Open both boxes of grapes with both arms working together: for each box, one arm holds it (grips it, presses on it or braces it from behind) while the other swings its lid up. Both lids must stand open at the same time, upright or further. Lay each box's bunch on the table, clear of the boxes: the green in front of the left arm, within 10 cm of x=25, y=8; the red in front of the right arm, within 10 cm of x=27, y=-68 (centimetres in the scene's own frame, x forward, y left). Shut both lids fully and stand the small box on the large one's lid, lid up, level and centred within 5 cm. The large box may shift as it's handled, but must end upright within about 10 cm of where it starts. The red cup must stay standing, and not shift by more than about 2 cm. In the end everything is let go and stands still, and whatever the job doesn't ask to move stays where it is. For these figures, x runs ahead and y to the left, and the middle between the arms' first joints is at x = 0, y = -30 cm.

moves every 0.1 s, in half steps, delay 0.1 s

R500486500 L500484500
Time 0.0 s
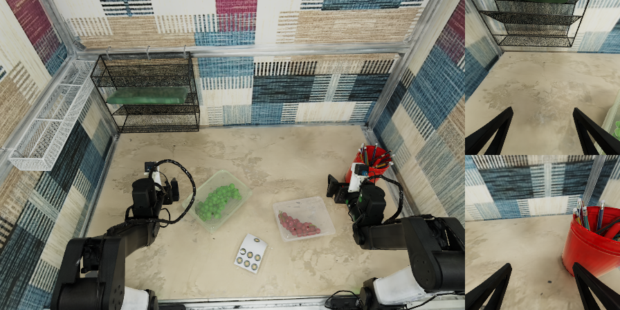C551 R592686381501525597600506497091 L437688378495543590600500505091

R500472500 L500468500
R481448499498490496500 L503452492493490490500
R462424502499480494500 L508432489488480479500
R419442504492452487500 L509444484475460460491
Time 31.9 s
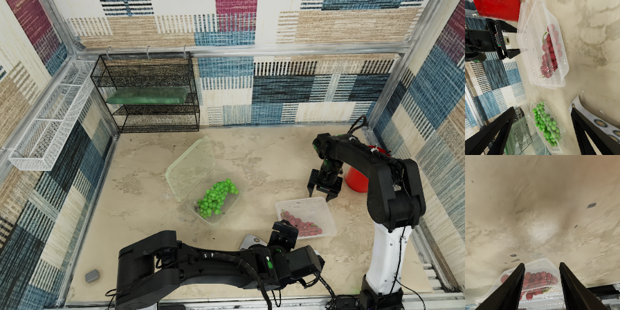C551 R574707372496599487592499460052 L534686330525560576479580444085

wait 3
R501500498 L505508506
R500500497 L512516511
R499498492499504502500 L522528521
R499498487500506500500 L533540526
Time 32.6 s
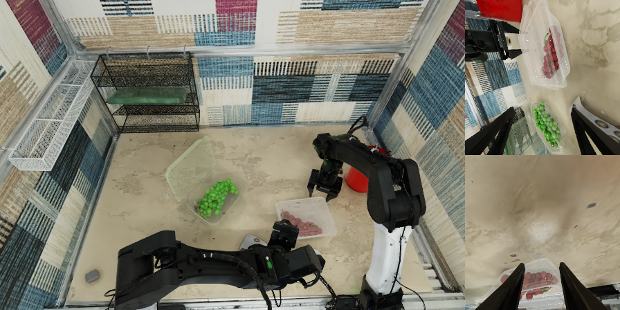C551 R574707372496599487592499460052 L535686331526559577480581445085

R498496486500506500500 L532544530
R499492492502506501500 L534532529
R494486498506504502500 L537512527
R491484499506504502500 L540504526496502495500
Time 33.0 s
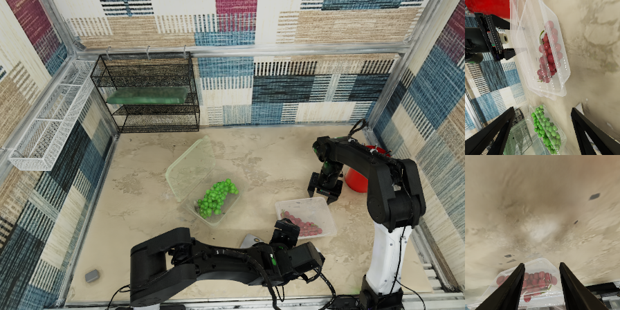C551 R574708369496599484591497459052 L537691335523559577478580445085

R491484499507504500500 L540504526
R492480501507502500500 L536508525
R495480504507502500500 L531508525
R494478505507502500500 L530506524
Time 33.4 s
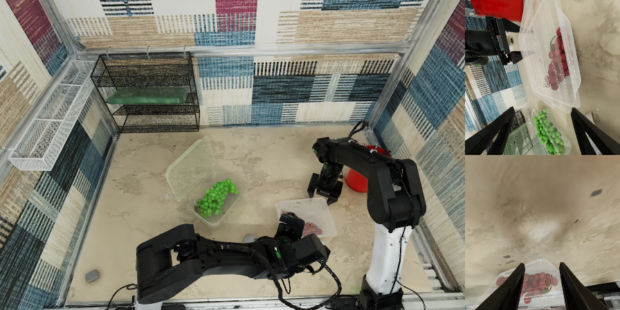C551 R574709369496599484590497457052 L540689338524559577480581445085

R494478505509502501500 L534498524
R492478504509502501500 L539492525496504502500
R493480503506500502500 L534486524
R494488501 L523484519
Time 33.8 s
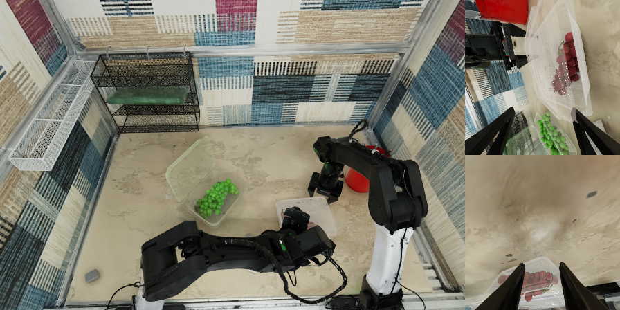C551 R574707369496599486590498457052 L544686342525558577481581445085

R506496509 L516488516495502504500
R519498518 L514488518495502504500
R530472531 L514494515495502504500
R538452539 L512504511495502504500
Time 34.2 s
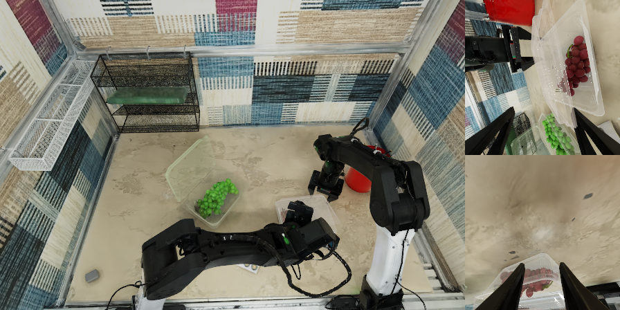C551 R574704371494599489590500456052 L546681344525558577481581445085

R527414521501500506500 L509514504494502505500
R510390490500498510500 L509516501495502504500
R488370452503498520494 L509516504495502504500
R471346433512500528494 L510516503495502504500
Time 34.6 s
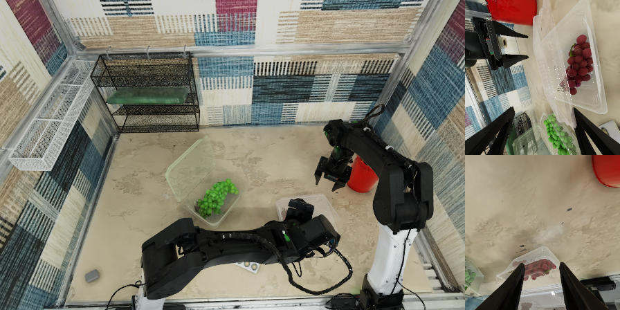C551 R577692375492599492589504454050 L546681344525558577481581445085

R473360414526504543491 L508516503495502504500
R478388403535508554494 L503514502
R492444394542510569490 L500510500
R503478406550512578492
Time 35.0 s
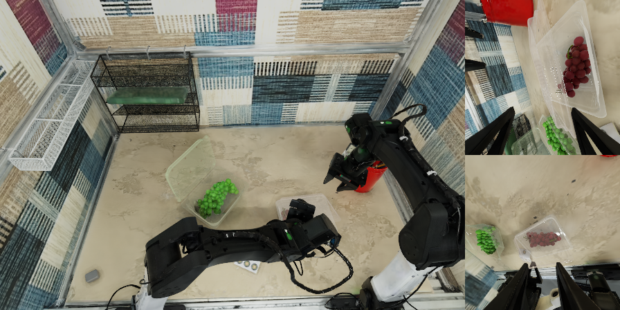C551 R574670359471596507584529453040 L547683345525560576479580443085

R507508429560510584489
R507518446571506587493
R518550464568500573500
R529574469563494557500
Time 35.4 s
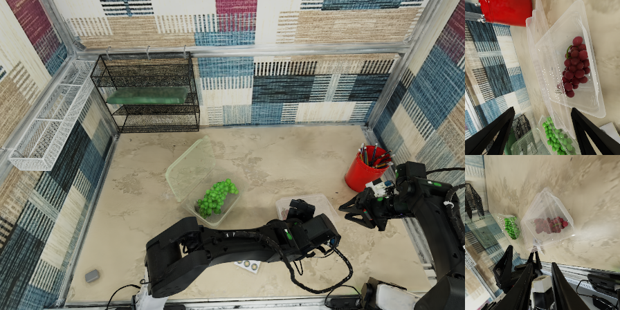C551 R579675340441574532556567451028 L547683345525561576479579443085

R537588482556490542500
R541592487556490532500
R532570496550490519500
R526550501547492506500
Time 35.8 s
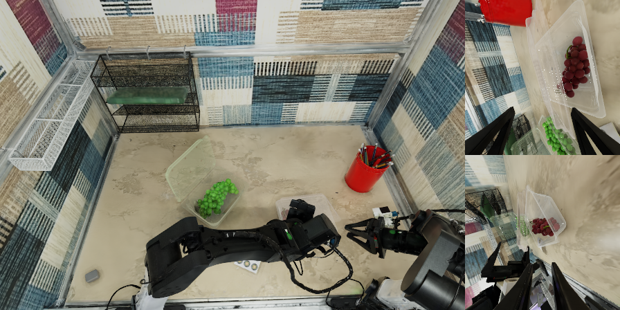C551 R585691333425549544532585459028 L547683345525561576479579443085

R517516510543492494500
R509504511531494495500
R504498508520498499500
R503496507513500502500
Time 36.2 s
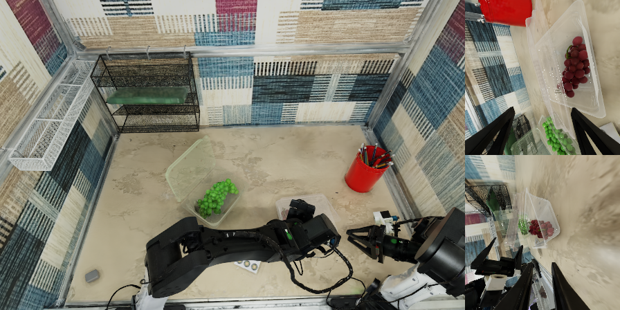C551 R587696333423543548534590474028 L547683345525561575479579443085

R501498506509502504500
R502498504507502505500
R502498504504502505500
hold
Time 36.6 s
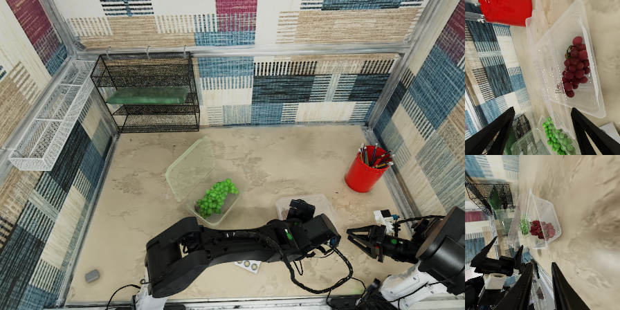C551 R587695334423541549534591477028 L547683345525561575479579443085

hold
hold
hold
hold
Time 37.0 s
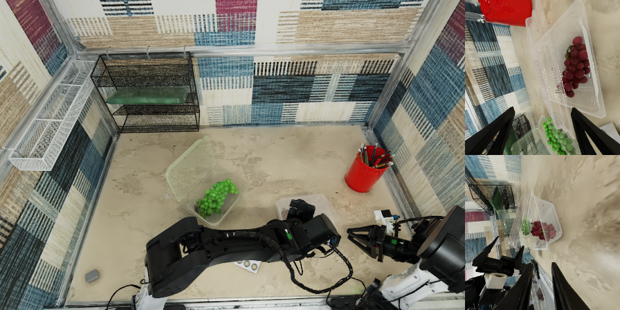C551 R587695334423539550533592479028 L547683345525561575479579443085

R497512505
R494526513
R483536524
R474542533498498499500
R472532536
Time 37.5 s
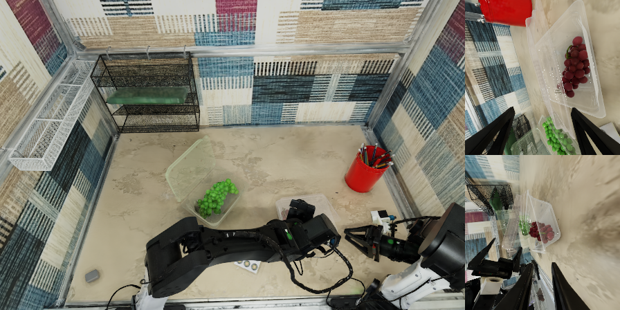C551 R585699335422539549532592478028 L547683345525561575479579443085

R477522540
R491508533505506496495
R502500528505506496495
R509498521505506496492
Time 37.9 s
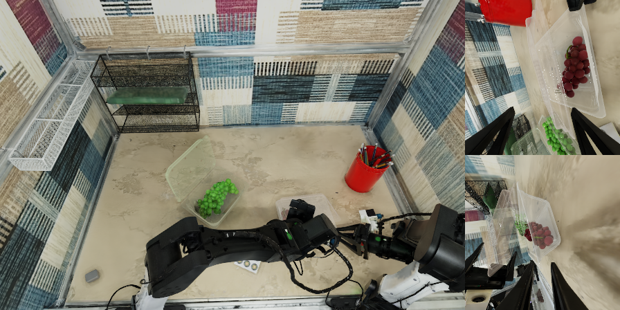C551 R580702339422540547532592477024 L547683345525561576479579443085

R505498513504504498492
R503498510504502498492
R501496508504500498492
R499496504504500498493
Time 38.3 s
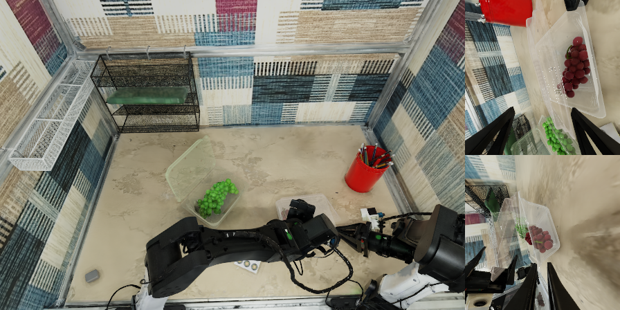C551 R581703340423540549532592476013 L547683345525561576479579443085

R499498504504500498495
R499498502503500500495
R500500500500500500495
hold
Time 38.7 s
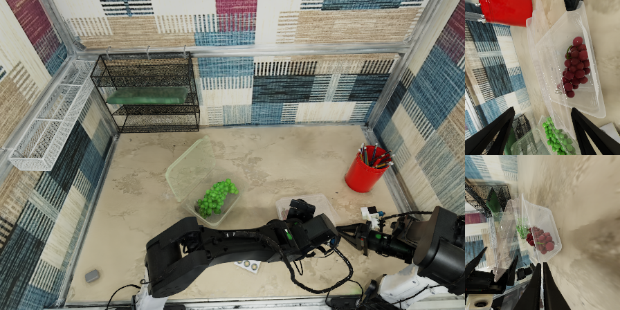C551 R581702341423539550532592478004 L547683345525561576479580443085

hold
hold
R498502499498498499506
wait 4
L507488515500502500500
L514476529503504500500
L515462540
L511456540503504500500
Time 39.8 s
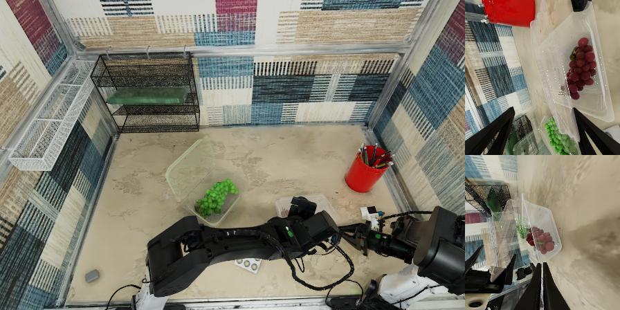C551 R581702341423539549533592478003 L548681347525559576479580444085

L509456543503504500500
L507460542503506500500
L501468547502506501500
L496472554502506501500
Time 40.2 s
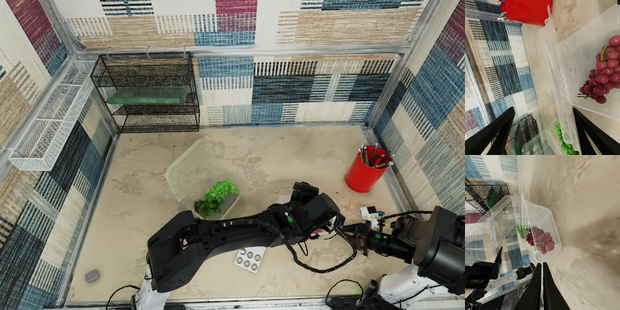C551 R581702341422539549533592478003 L549673355526556579482583447085

L494478560503506502500
L494480564504506501500
L497488567506506499500
L500492566505506496500
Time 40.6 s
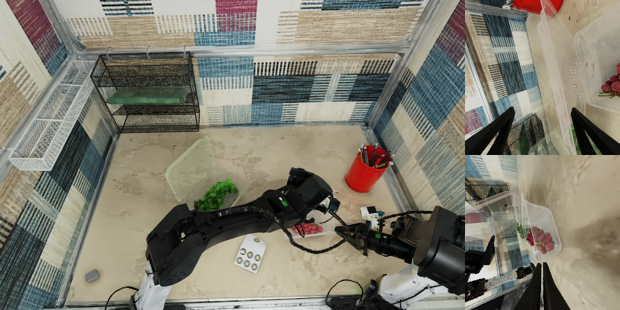C551 R581702341422540549533592478004 L547669366525554580481584449085

L503494558506508495500
L505496552506508495500
L508496545506508495500
L508498540506508495500
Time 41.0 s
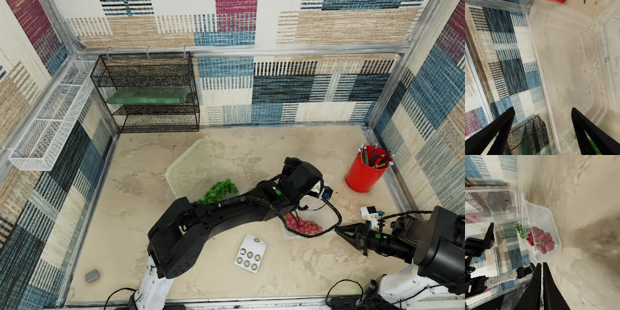C551 R581702341422540549533592478004 L545670376526552582481586452085

L508500533505506493500
L509500529505506493500
L512496518502506494500
L512494511502506494500
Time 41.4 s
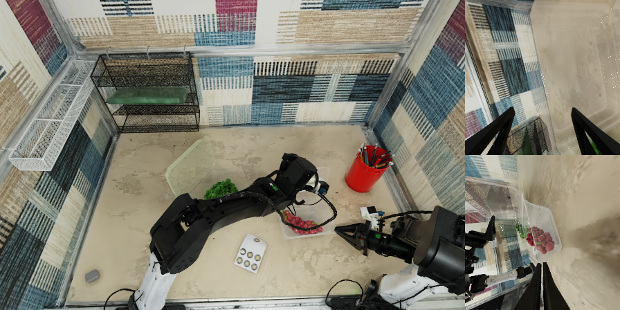C551 R581702341422540549533592478004 L545671381526550583481587454085

R503502500500502500533 L513490492501506496500
R503502500500502500533 L515488476499504494500
R502498501502502501520 L509488445497502493500
R500494503 L501488420495498494500
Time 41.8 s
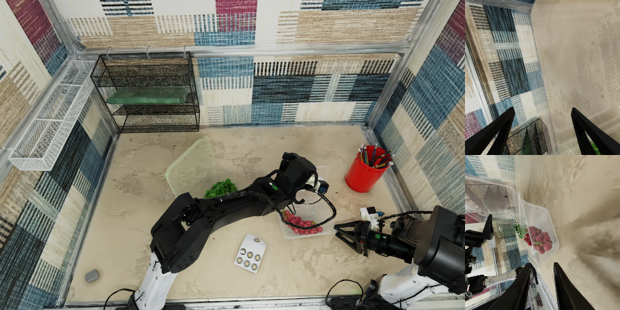C551 R581703340423541548534591477035 L545671381527550583481587454085

R512492494 L456498427478478489500
R525488486 L413496453461456482500
R528478481509490494500 L373500486452440478500
R519470479513476485500 L346510506447432477500
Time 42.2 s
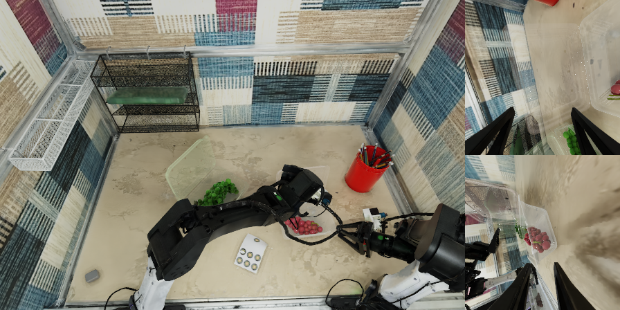C551 R584703340424541550534591477035 L542674371521558579487581443085

R484458488523454467511 L348514503440428477500
R455454495528438456511 L362516490435428474500
R437450502534428446513 L371516482432428471500
R441450510537428441508 L368534475427428475500
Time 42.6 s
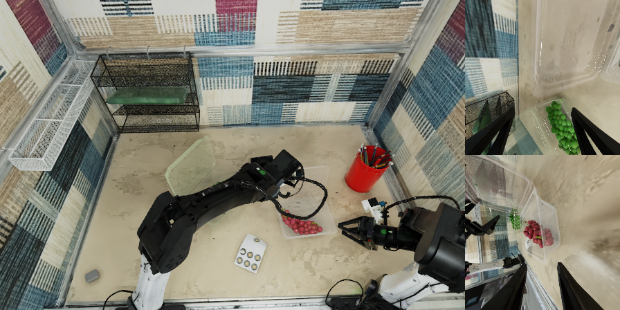C551 R582697340421549537552585498047 L520675376502575566520565427085

R448460515537430441511 L360554469420428478500
R451470517536432439507 L358566465416428480500
R453480518537432438508 L372564458421432480500
R456484520539434435505 L388554454425438481500
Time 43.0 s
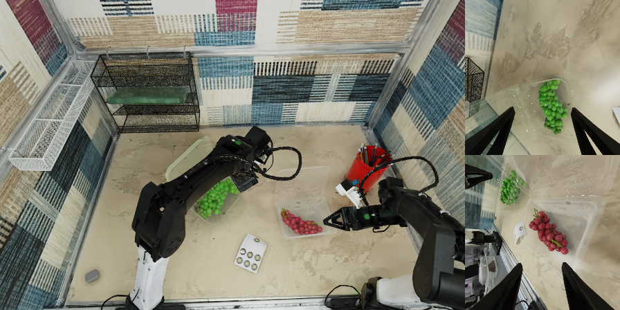C551 R569690343429569515567559545060 L495680380491593535560533427085

R461490524542434434507 L423538453438454483505
R463492528545434434505 L450524452452468485505
R470496532545436436506 L478514452465482490500
R472498536543440440500 L497506456475492494500
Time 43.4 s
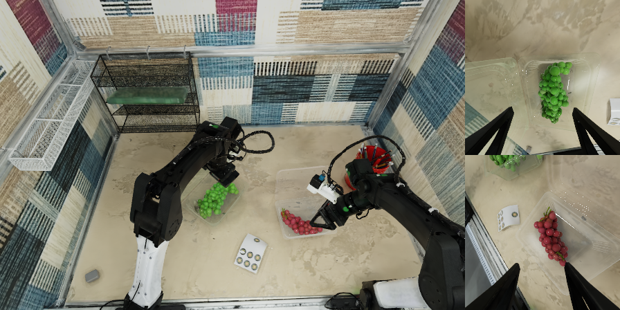C551 R560689344446584507558531575067 L484684380492598516576516437089

R486502534535454451500 L505504462481496496500
R494502530527468463500 L503504468485498497500
R505498523519484477500 L502504470487498498500
R505494521514492488500 L501504471487498498500
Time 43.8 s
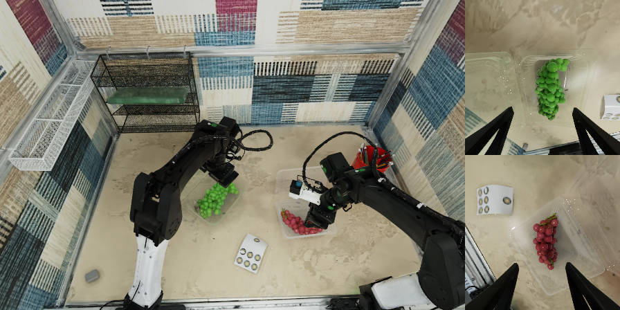C551 R556690346466594509540506591070 L484685378494599511578512438089

R503492517509496494500 L500504476488498499500
R500492514507498497500 L499504480490500500500
R496490512506498499500 L501502488
R496490512 L502502494
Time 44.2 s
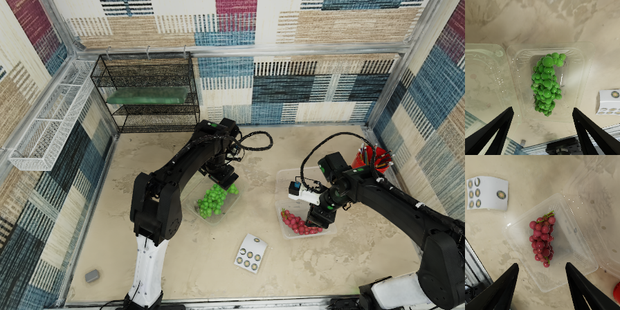C551 R557690347469594510539503592070 L484685375494600506578508438089

R496492509
R497496505
L499500504
L499498504
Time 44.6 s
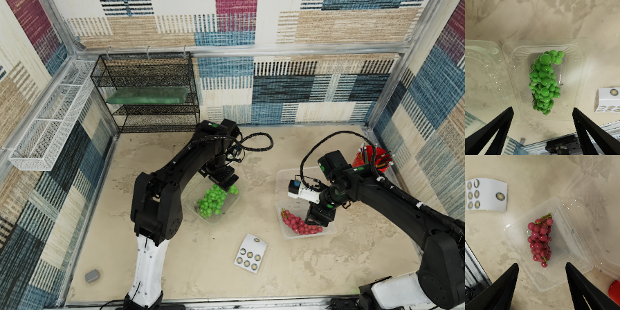C551 R557689348469594512539502592070 L484685374494600505578508438089

L499498504
L499498504
L499498504
hold
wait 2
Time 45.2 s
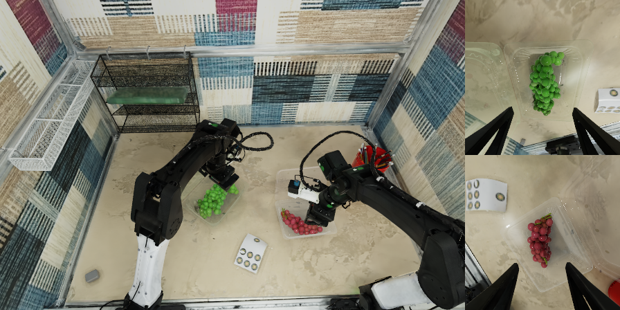C551 R557689348469594512539501592070 L484685375494600505578508438089

hold
R494512505 L495516497
R487524511 L492532494
R482550514 L488564489
R482572514500500500500 L486580488
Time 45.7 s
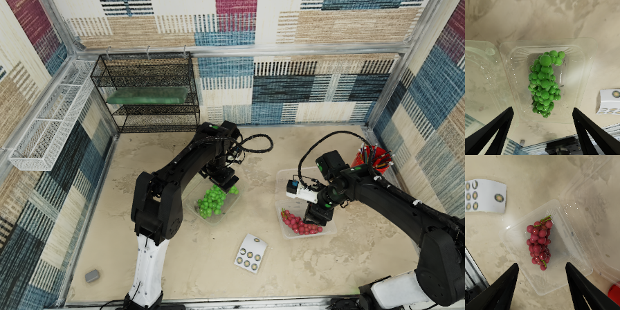C551 R555691350468594512537501593070 L483691373493600502578507438089

R493586507 L492576497508500496500
R500592500 L500562510515500493500
R503576500 L505542521517500493500
R502562501 L507532522517500493500
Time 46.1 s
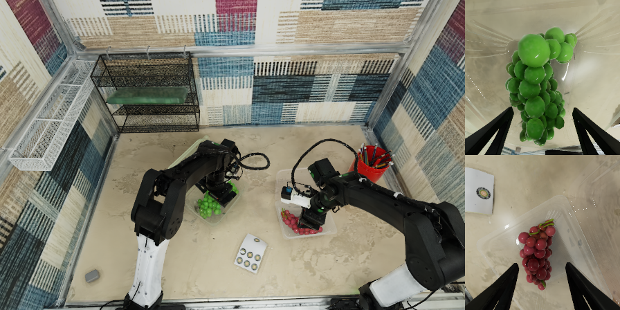C551 R554704350469594510536502593070 L482706370492600500578506437089

R502538501502504501495 L506514519515500493495
R503524500502504501495 L502506511511500495495
R503516495499504502492 L500498507508500496492
R504518491497504500492 L498496503504500498492
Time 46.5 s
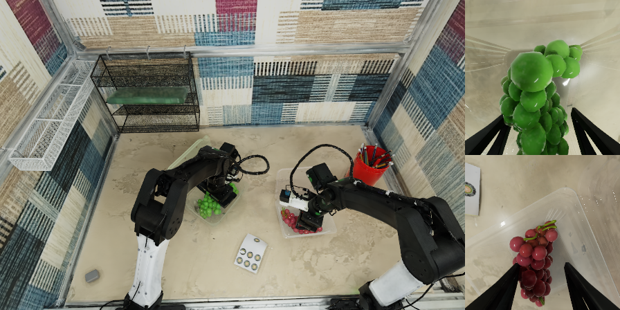C551 R553707352468594513536500593065 L483708372494600504578507438084

R506518487496504499492 L496496502504500498492
R506520485494504498492 L496496499503500500492
R507520483494504498492 L497496498503500500492
R507520483494504498492 L498496496501502498492
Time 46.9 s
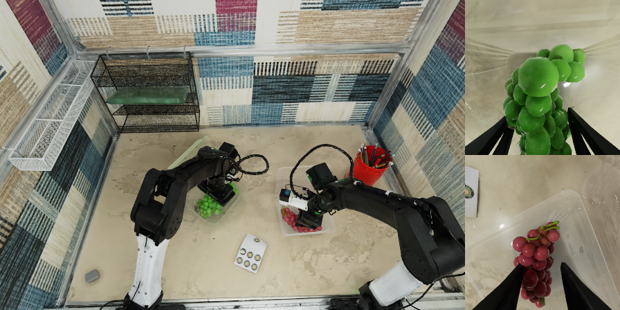C551 R553707353467593514536499593054 L482709373494600506578508438072

R507508483494504498492 L498484496501502498492
R508496481494504498492 L499468494501502498492
R509468480494504498492 L503440492501500498492
R509442480494504498492 L504412491501500498492
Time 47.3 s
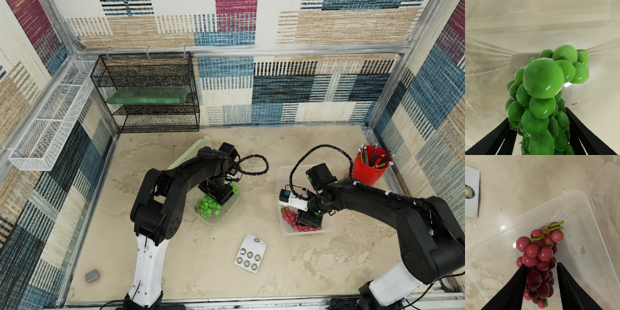C551 R553707352467593513536499593043 L482709372493600505578509438064

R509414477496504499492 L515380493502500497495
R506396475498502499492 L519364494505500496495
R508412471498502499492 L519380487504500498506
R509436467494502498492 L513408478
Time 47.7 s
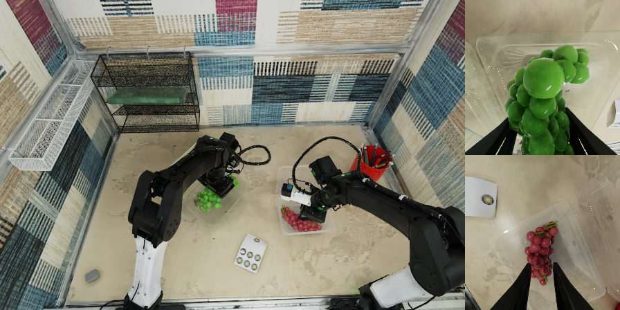C551 R553694351467593515536498593030 L484693374495600508578509438062

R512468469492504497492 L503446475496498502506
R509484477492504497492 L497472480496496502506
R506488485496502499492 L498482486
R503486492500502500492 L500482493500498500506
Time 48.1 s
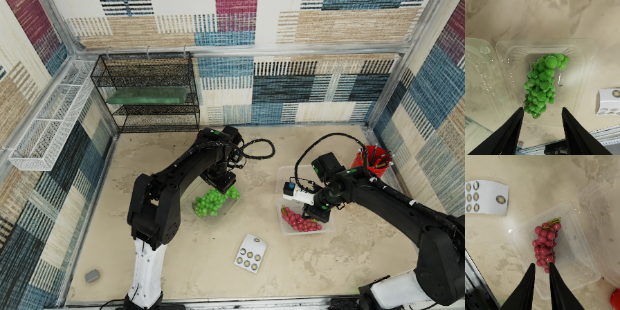C551 R554692348468594511537501593019 L485689371494600506578508437057

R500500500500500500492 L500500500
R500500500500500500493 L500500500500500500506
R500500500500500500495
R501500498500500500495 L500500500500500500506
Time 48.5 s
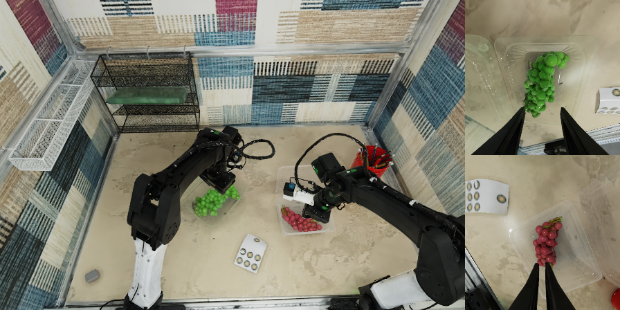C551 R554692348468594511537502593009 L484689371494600505578508437053

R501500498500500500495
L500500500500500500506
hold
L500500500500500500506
